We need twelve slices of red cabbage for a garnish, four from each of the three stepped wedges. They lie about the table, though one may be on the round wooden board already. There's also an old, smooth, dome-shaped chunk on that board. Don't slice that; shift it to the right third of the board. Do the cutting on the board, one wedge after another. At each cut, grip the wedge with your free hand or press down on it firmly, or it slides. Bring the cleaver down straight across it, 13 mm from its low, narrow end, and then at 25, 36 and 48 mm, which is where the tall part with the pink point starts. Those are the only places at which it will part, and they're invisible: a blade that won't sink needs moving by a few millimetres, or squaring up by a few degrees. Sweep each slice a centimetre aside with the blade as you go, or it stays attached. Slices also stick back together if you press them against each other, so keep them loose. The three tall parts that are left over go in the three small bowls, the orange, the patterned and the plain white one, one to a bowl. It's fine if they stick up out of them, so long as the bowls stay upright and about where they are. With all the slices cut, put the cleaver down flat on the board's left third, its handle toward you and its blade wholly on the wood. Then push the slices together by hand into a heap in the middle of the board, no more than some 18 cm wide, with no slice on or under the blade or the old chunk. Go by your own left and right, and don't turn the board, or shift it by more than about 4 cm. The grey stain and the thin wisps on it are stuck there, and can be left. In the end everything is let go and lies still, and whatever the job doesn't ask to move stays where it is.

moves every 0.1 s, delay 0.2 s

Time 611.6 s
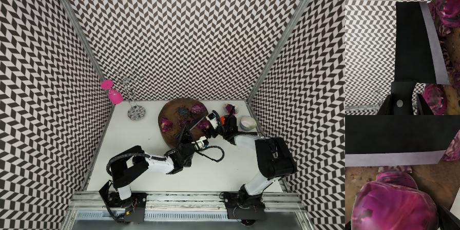C551 R552697382443555561572498570082 L518669359509506599500600494031

L502508499
L502508499
L502508500
L502508500
L502508500
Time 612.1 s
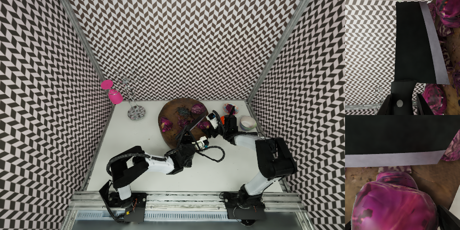C551 R552696382443555561572497569082 L518669359509506599500600494031

L502507500
L502506500
L501503500
hold
hold
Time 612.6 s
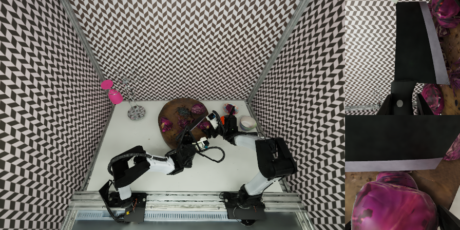C551 R552697382443555561572497569082 L519671359509507599499600493031

hold
L500506500
L500512500
L500519500499500501490
L499522500
L497523499499500500490
L496525499499500501490
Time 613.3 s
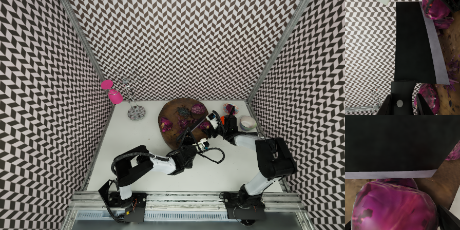C551 R552697382443555561572498569082 L520675359509508599498600492031

L496530498498500503490
L495534498497501505490
L494532497496501506490
L494530497496502507490
L493525497496502508490
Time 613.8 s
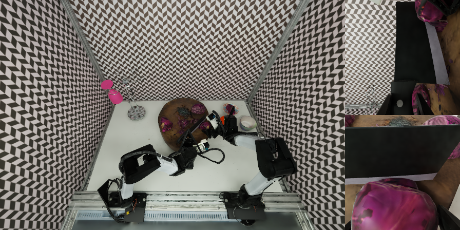C551 R552697382444556561572497569082 L520679360508507599503600493031

L493521497497502508490
L490515500497501507490
L487510504498501507490
L485502506498502506490
L482493509499502505490
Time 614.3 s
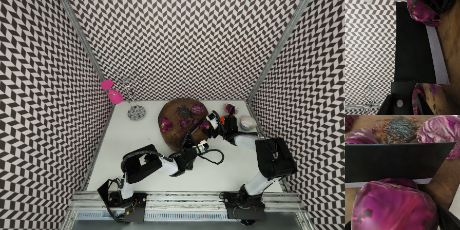C551 R552697382444556561572497569082 L520682360508508599502600492031

L480486510500501504490
L479480510501500503490
L482481509
L483485507
L493483498501502502490
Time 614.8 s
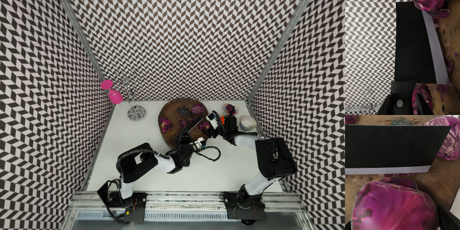C551 R552697382443555561572498570082 L516679364508509599501600491031

L502478488
L508480484
L510482483
L508484488
L503486492
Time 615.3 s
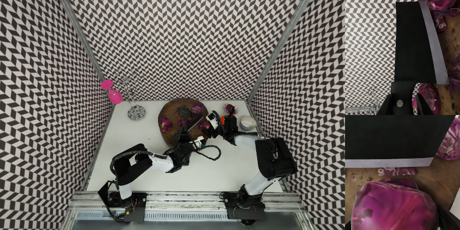C551 R552697382443555561572498569082 L517675362510509599500600491031

L500488494502497500490
L500488494502498499490
L501489494
L501491495
L501492495
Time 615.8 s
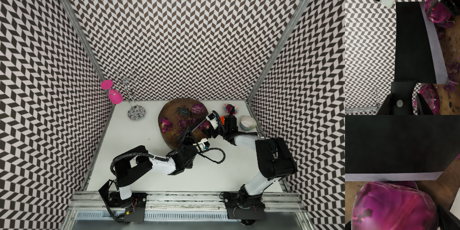C551 R552697382443555561572498569082 L520673359510508599499600492031

L500494497
L499495498
L499495499
L499496500
L499496500
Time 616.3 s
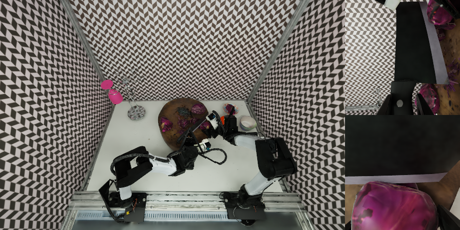C551 R552697382443555561572498569082 L521672357509507599500600492031

L499496500
L499496500
L499496500
L499496500
L499496500
L499496500
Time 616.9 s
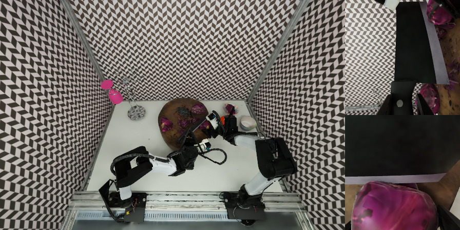C551 R552697382443555561572498569082 L521672357509507599499600493031

L499496500
L499496500
L499496500
L499497500
L499497500
L500497500
L500498500
hold
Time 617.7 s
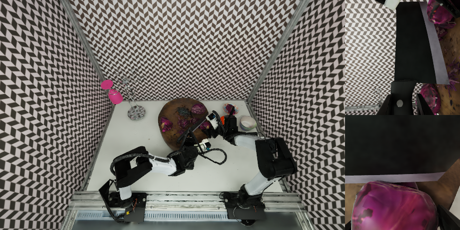C551 R552697382443555561572498569082 L521672357509507599499600493031

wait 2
L500505500
L500510500499500501490
L500518500
L500527500498500503490
L500534500497500504490
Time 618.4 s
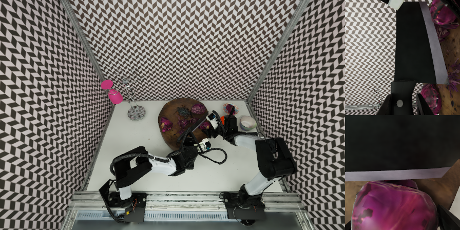C551 R552697382443555561572498569082 L521671357509506599501600494031

L499543500496500506490
L498547499495500507490
L497548499495500506490
L497543498495500506490
L496540498496501506490
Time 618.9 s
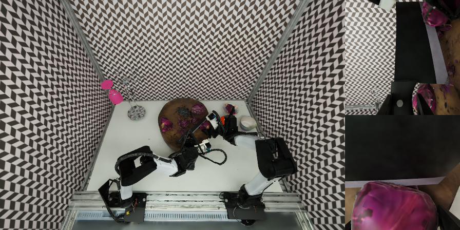C551 R552697382443555561572498569082 L522675358509507599501600493031

L496536498495501508490
L495534498495501508490
L493532499495501509490
L491532501495501509490
L488530503495501509490
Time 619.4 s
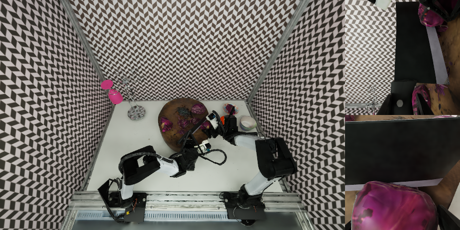C551 R552697382444556561573497569082 L522677358508506599504600494031

L486528504495502509490
L477528511496501510490
L467526518496501510490
L461524521496499510490
L459519522496498509490
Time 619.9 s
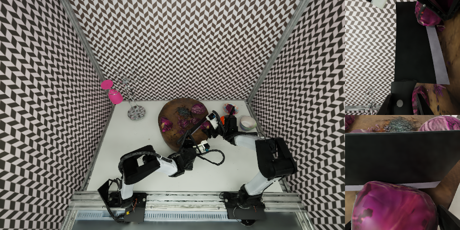C551 R552697382444555561572497569082 L521679359511507599504600493031

R501502499 L466516518497500507490
R502503499 L472517514497502507490
R502502500 L474516513497503507490
R501502499 L473515514496503507490
R501502499 L478512509496502507490
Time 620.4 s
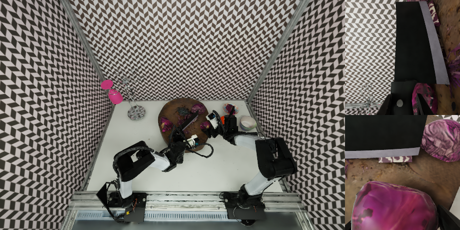C551 R551696382443555561572497570082 L508680368508507599503600493031

R501502499 L485510504497502506490
R501502499 L498502495497502506490
R501502499 L506494490497502505490
R501502499 L506481490498502504490
R501502499 L506470493500502502490
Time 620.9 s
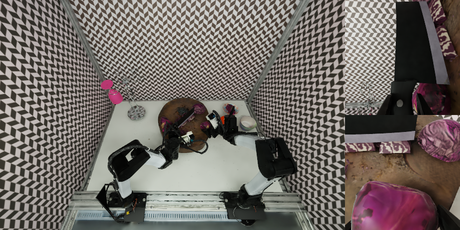C551 R551696382443554561572497570082 L502678372507507600502600493031

R500502499 L502479498
R501502499 L500493500
R501502499 L500509500497500505490
R501502499 L501517500495500507490
R500502499 L501515500496501505490
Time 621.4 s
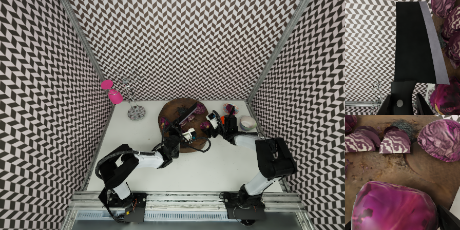C551 R551696382443554561572497570082 L503666370509503600505600496031

R501502499 L501513500497501504490
R501502499 L502510500498501503490
L502509500498501503490
L502508500498501502490
L502507500
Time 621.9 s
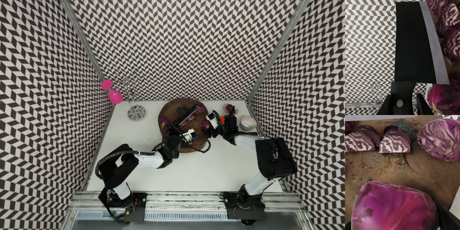C551 R552696382443555561572498569082 L503668370508506600502600494031

L501506500
L501504500
L501503500
hold
hold
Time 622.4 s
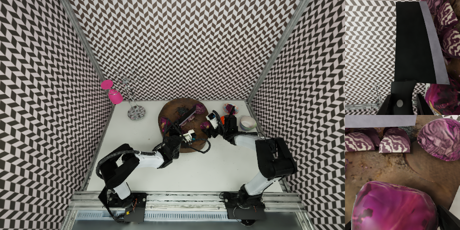C551 R552696382443555561572497569082 L503669370508507599500600493031

hold
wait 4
R500491500 L499490500
R500482500 L499482500
R512468504500506500500 L490469497502497499490
R525456509501511499500 L481453495505494497490
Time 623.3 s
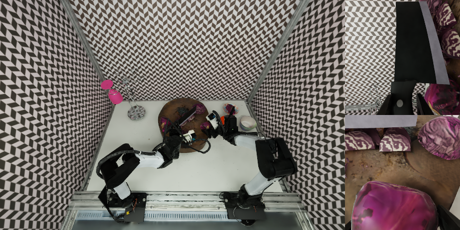C551 R552696381443556560572498569082 L503670370509508599499600492031

R535457514501516499500 L468449492508490495490
R540465515500519499500 L458455490510486495490
R540477512497519500500 L452468488509483497490
R540486511495519500500 L448483486506483499490
R542486512496519501500 L445488486505482499490
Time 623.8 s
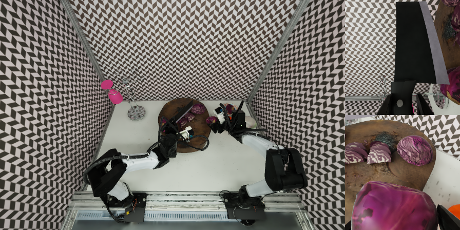C551 R562683384453555569581495558082 L497658367503502600504600498031

R543483513498519501500 L444486486505483498490
R544483514500519501500 L444487486504483497490
R545484515500519501500 L445491486502484497490
R545486516500519501500 L446497485500485499490
R545488517500519501500 L448504486497487500490
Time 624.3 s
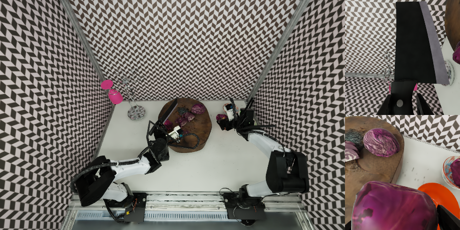C551 R578681386470560575592498539082 L479656363484498599505600503031

R545493517500519501500 L450512486494488502490
R546498516499519501500 L452517486492489503490
R546505516498519501500 L454522486491489504490
R546507516497519501500 L454524486489490505490
R545507517498519501500 L455525487489490505490
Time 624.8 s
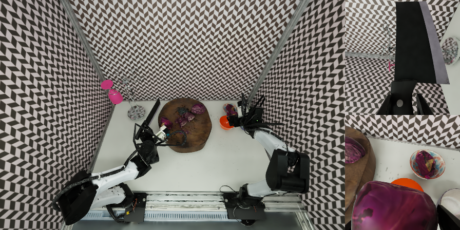C551 R595679390488560579599498516082 L459656358468500595507600503031

R545507517498519501500 L454524488490490505490
R545509516498519502500 L455525489491490505490
R545510515499519502500 L457525489491491505490
R545513515499519501500 L457520492494490503490
R545514515499520501500 L456514495498489501490
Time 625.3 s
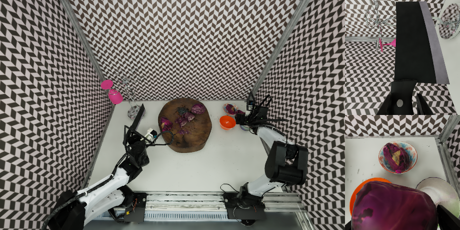C551 R611684393505565576600499495082 L441662353454506589505600496031

R545513517500520500500 L457511498501489500490
R538516516501516500500 L463507499502490500490
R529517514503513500500 L471502501502493500490
R521518513503509500500 L478498501502495500490
R516514512504507499500 L484497501502497500490
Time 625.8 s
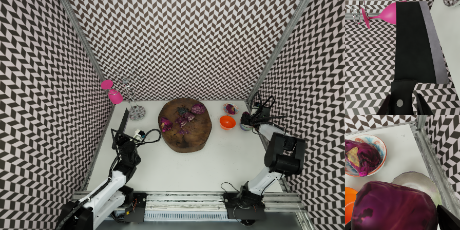C551 R625693394519569570597499474082 L422668352439509579505600493031

R512514509503505499500 L491497501
R510514507503504499500 L497498500
R508516505502503500500 L499497500
R507517504501503500500 L499497499
R507517503501503500500 L499497499
